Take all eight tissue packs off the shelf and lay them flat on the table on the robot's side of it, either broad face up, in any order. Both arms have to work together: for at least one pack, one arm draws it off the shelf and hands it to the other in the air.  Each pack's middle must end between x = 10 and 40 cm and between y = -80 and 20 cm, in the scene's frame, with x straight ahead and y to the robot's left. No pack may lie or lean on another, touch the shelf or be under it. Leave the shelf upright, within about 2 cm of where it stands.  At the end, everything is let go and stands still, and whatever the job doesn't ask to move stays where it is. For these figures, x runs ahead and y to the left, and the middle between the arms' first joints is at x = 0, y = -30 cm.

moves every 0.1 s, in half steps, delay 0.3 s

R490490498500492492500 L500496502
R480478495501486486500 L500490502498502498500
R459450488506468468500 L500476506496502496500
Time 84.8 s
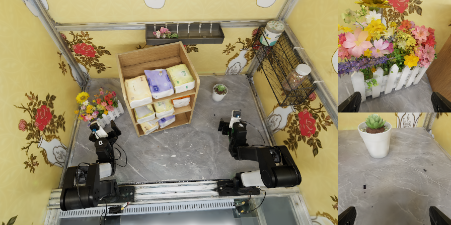C560 R586725374511544589599496489089 L413711361468519593591480536089

R439428483508454454500 L500460510496504492500
R427420478509444442500 L500448510496504490500
R425426474507442438500 L500456502491506488500
R425430472507440432500 L503466488485506487500
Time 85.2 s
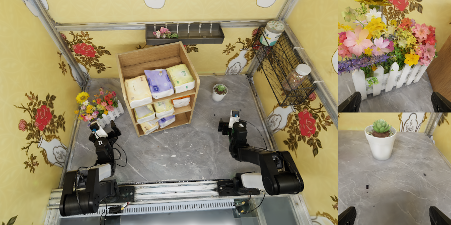C560 R584722374510543590599490494089 L414711360468521592591481536089

R423424470509436430500 L505470480481506485500
R417418468513436429500 L509470470481508485500
R412418466516436427500 L512470463481508485500
R397420467522438425500 L517472449481508483500
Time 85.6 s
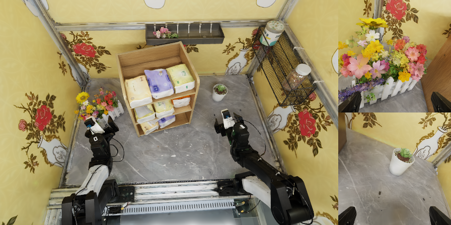C560 R572706370493533594589460521089 L413699361470520593591476534089

R391420471526442425500 L519472441481508483500
R387420470532446427500 L519464441487506477500
R393416473537452432500 L517458445489504471500
R395412469545456434500 L514430461502498454500
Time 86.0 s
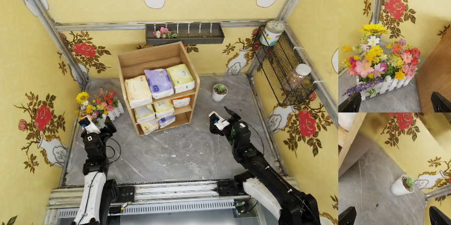C560 R557691365473529592560430540089 L414691355474525593590472533089

R396408465551458436500 L509400474513494441500
R390404461553462443500 L507376486526492427500
R388402458552466450500 L502362490532490419500
R378412466542482464500 L502360494534490416500
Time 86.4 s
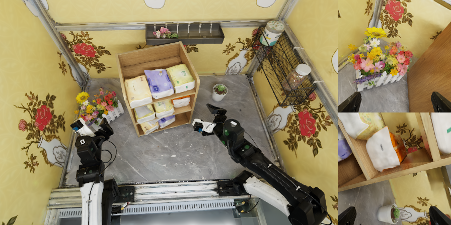C560 R538679360454524585521410537089 L416681348477528593585460533089

R371422474529496475500 L504356496536490414500
R361430477519508487500 L504354498538490412500
R361430477514518497500 L502352496538488412500
R369430470510522502500 L500356496538488414500
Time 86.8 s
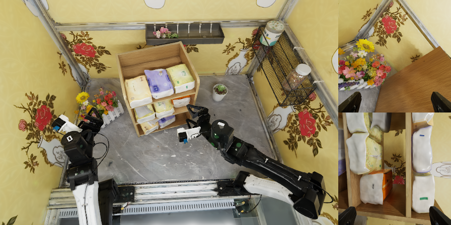C560 R519668353441519579495402519089 L415661346479521596566431529089

R378432462508524506500 L496360494538486418500
R395444473504524506500 L496394494529488433500
R407454485502524506500 L494426492523490447500
R442474507500520504500 L492466492512492467500
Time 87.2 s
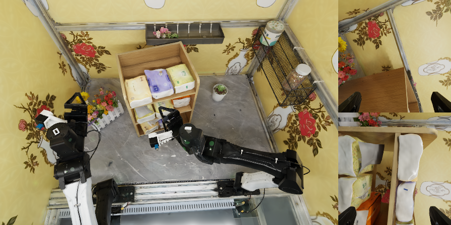C560 R489659345441518579486402511089 L415635347480508598527405514089

R469488519500516504500 L494484492505494480500
R495496516500510502500 L498490494502496490500
R502490510500506504500 L500486494502498496500
R500486506500504506500 L500484494
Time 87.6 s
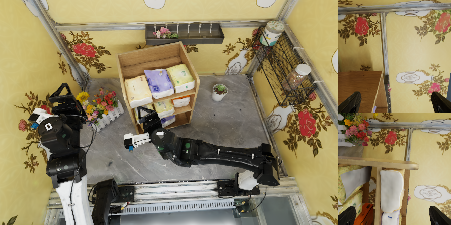C560 R472654342446516583488401511089 L415624347477503597503400504089

R500486506500504506500 L500484494
R500486506500504506500 L500486494
R500486506500504506500 L500492496
R500488504500504506500 L500496498
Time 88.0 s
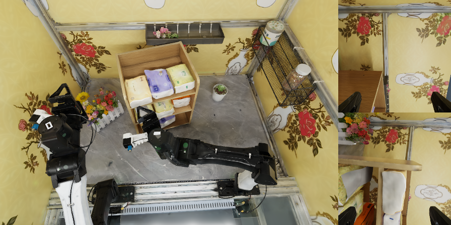C560 R472655342448516584487401511089 L414624347476504597500400504089

R500496504
hold
hold
hold
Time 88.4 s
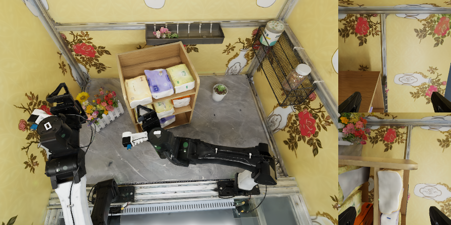C560 R472653343448515584489401511089 L414623346475503597500400503089

hold
hold
hold
hold
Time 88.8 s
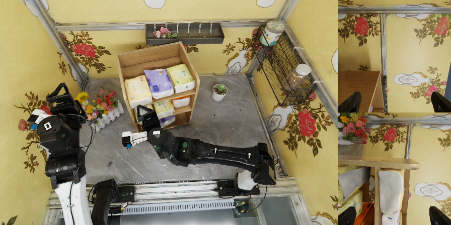C560 R472653343449515585489401511089 L414623346475503597500400503089

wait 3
R500504508
R497510516500502500500
R492522534
R488536547498502496500
R481534557
R477526559
R471512559
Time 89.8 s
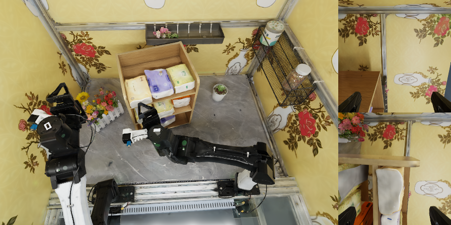C560 R472654347451514586491401511089 L414623346475503597500400503089

R469502559500492500500
R469508555498492500500
R470516551496492498500
R476534531494492494495
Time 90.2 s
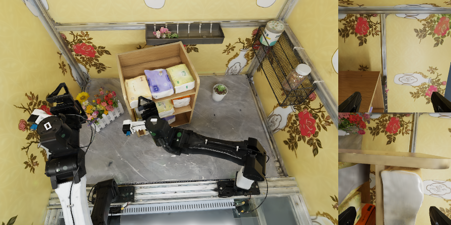C560 R470659359455516588490401513089 L414623346475503597500400503089

R479546513492492492495
R486548495492492492490
R489546487492492494490
R493546474492492492490
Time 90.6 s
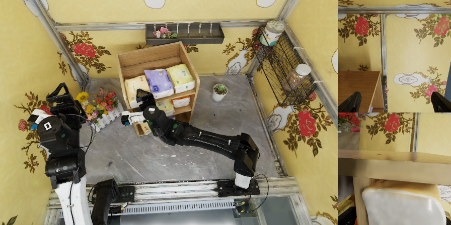C560 R468661368455517588490401514086 L414623346475503597500400503089

R498550462490492490495
R505552448491494488500
R507552432491494484500
R510552424491494482500
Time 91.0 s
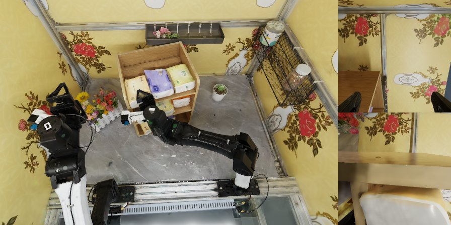C560 R467661368454516588493401514074 L414623346475503597500400503089

R509550428491494482500
R513544445493494482495
R512540459495496482495
R509530470499496484490
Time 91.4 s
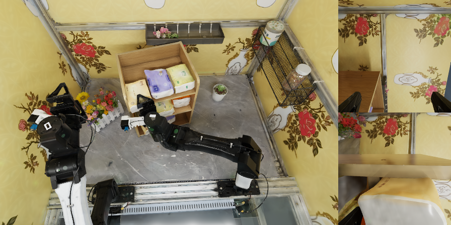C560 R468660361453515587495401514073 L414623346475503597500400503089

R505522476503496486490
R505510482507496488490
R503504484510496490490
R503496486512496493490
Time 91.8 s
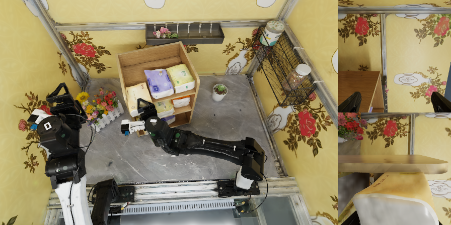C560 R469659357453514587496401513063 L414623346475503597500400503089

R503492484512494495490
R503490482510494494490
R503486482508496494490
R503484480506496496490
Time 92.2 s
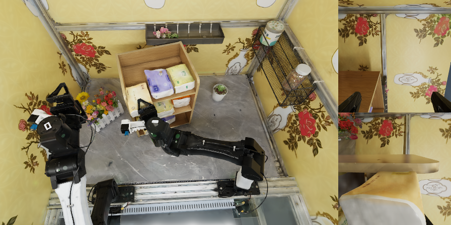C560 R469658357453510588497400509050 L414623346475503597500400503089

R503484480504496498490
R505484482504496500490
R505484482502496500490
R505484482502496500495
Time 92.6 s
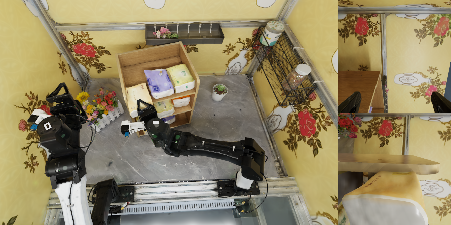C560 R469658357453508588494400506042 L414623346475503597500400503089

R505484482502496500495
R505484484502496500495
R503486488502496500505
R500492492
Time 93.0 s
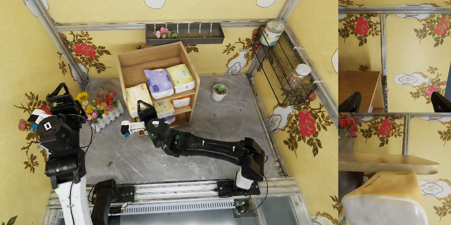C560 R469658356453508588494400506041 L414623346475503597500400503089

hold
R500508502
R500508502
R498504502
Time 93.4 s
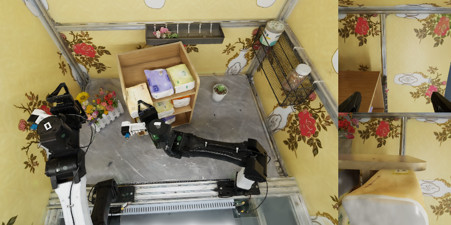C560 R470655355452506587495400504041 L414623346475503597500400503089

hold
hold
hold
R502498490
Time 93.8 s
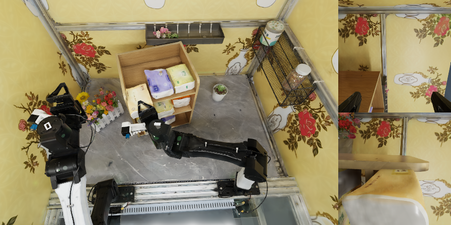C560 R470656354452507587494400504041 L414623346475503597500400503089

R505494480
R515486447 L516500503502508500500
R524476417 L532502508502514500500
R535454402 L575504514500534498500
R541438402 L615508520500554498500
R564424423500492504500 L650512513500570498500
R587420444500488504500 L668516506500578500500
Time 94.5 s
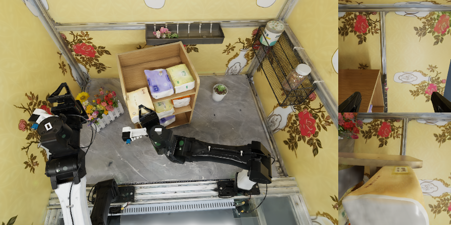C560 R471655349452507587492400504041 L415622346477503597500400503089

R615420474502486502500 L673518488498580500500
R625426488504480502500 L667520478498580500500
R617440492504474496500 L658518460498578500500
R606452493504470492500 L657520448498578500500
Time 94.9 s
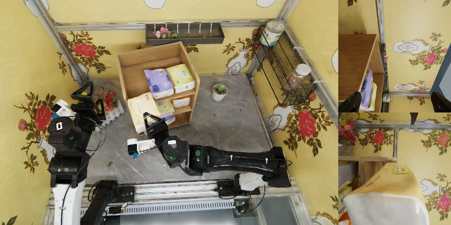C560 R481640332445504583496400503041 L441623347515502599501400502089

R567476489503474488500 L652520431498578500500
R535498488501478486500 L646520419498578500500
R498520492499484486500 L609520435498560500500
R484526497499490486500 L578518454498544500500
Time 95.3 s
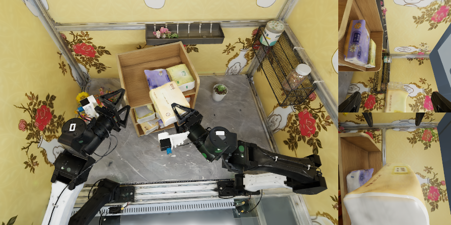C560 R502625332438498578503400500041 L463623341550502586501400502089

R486518501498496492500 L543516480498524500500
R490512504 L524514497498512500500
R492508506 L516514503498506500500
R492508506 L514516505
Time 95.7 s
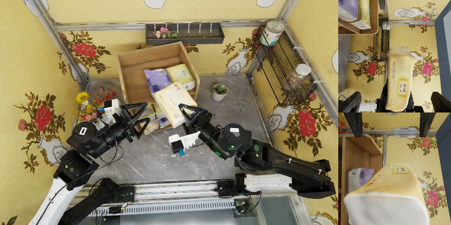C560 R507624330431500572499400499041 L483624328578502563502400501089

R492506506 L514516505
R494504504 L512516507
L508512504
R502496502 L506506504
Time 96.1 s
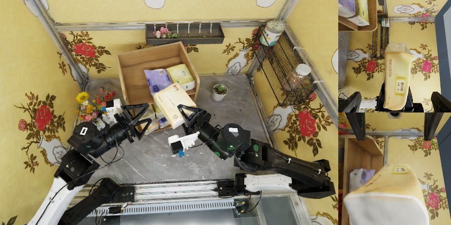C560 R507625330430501572498400500041 L484624328580501561501400500089

R504494502 L504502500
R504494502
R502496500
R502494500
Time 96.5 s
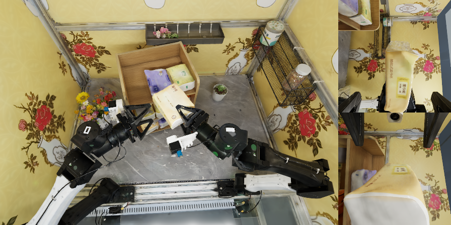C560 R506626330431502572497400500041 L485626329580502560502400501089

R502494498
R502494498
R502496498
R502496498
R500496498 L506502506
R500496498 L513502511
R502496500 L535502528
R502496500 L552500545
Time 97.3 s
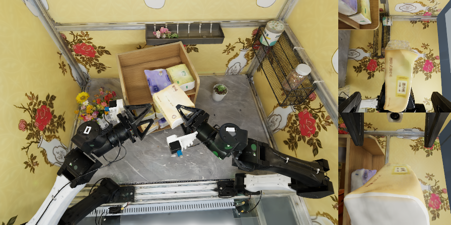C560 R506626330431502572497400500041 L485626328580502560502400502089

R502496500 L557498553500496500495
R500496498 L552490553502494498495
R502496500 L530474538506494494490
R500492498 L515470525506494494490
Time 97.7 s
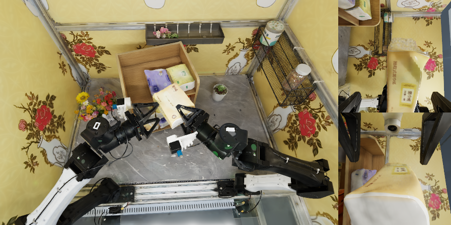C560 R506626330431502572497400500041 L492629332582505557503400504088

R498492498 L505474514504494496490
R498492498 L502480510504494498490
R498492498 L498482506502494498490
R500492498 L496486504502496498490
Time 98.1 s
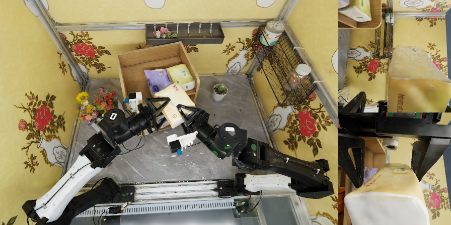C560 R506626331432503573496400500041 L499630338582505557504400504077

R500492498 L496488504500496500490
R500492498 L496492504500496500490
R500492498 L496496504500496502490
R502494500 L496500506498496502490
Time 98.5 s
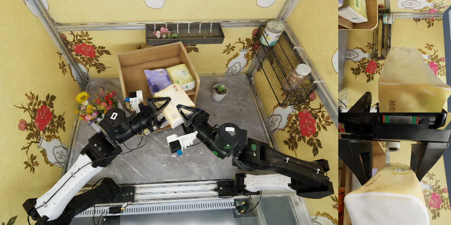C560 R506626331432503573496400500041 L500628338582503558502400502062

R502494500 L496504506498498504490
R502494500 L498508506498498504490
R502496500 L500510504496498504490
R502496500 L500510502498498504490
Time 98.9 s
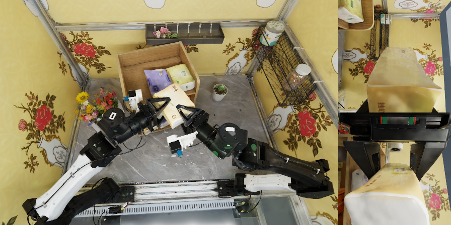C560 R506626331431503572496400500041 L500626338581501558501400501047

R502496500 L500510504498498502490
L498508506498498502490
R502498502502500500505 L498508504498498502495
L500508502498498502495
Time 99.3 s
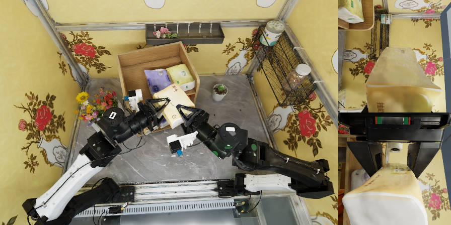C560 R506626331431502572497400500039 L500626338581502558501400501038

L500508502498500502495
L500508504498498502505
L500508504
L500508502
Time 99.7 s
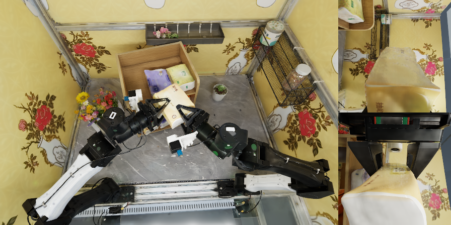C560 R506626331431502572497400500039 L500626338581502558501400501037

L500508502
L500508502
L500508502
L500508502
L500508502
L500508502
L500508502
L500508502
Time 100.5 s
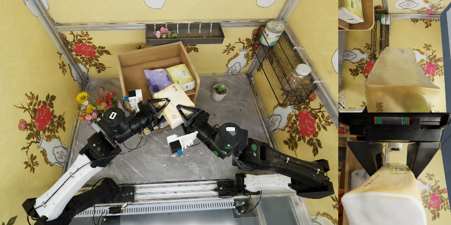C560 R506626331431502572497400500039 L500626338581502559501400501037

L500508502
L500508502
L500508500
L500506500
L500508500
L500506500
R500498498500500500508 L500506500
L500506500
R502498498500502500531
R502498500500502500530
